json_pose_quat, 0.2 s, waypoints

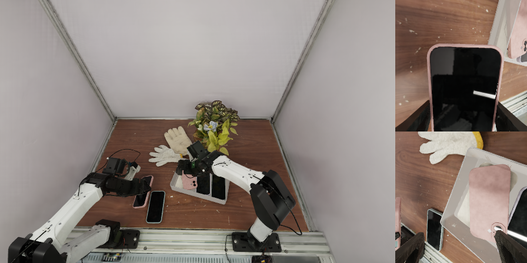R 275 6 121, 18 53 -83, 16 -84 -51, 88. L 187 208 105, 20 -44 -87, -3 -89 45, 74. Camera -111 -77 880, 65 3 -76, 2 -100 -2
{"right": {"position": [0.275, 0.006, 0.121], "rotation": [0.274, -0.954, -0.054, -0.111], "gripper": 0.088}, "left": {"position": [0.187, 0.208, 0.105], "rotation": [0.230, 0.968, 0.009, 0.100], "gripper": 0.074}}

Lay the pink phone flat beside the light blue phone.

{"right": {"position": [0.282, -0.003, 0.090], "rotation": [0.162, -0.981, -0.074, -0.076]}, "left": {"position": [0.166, 0.229, 0.075], "rotation": [0.155, 0.983, 0.016, 0.095], "gripper": 0.034}}
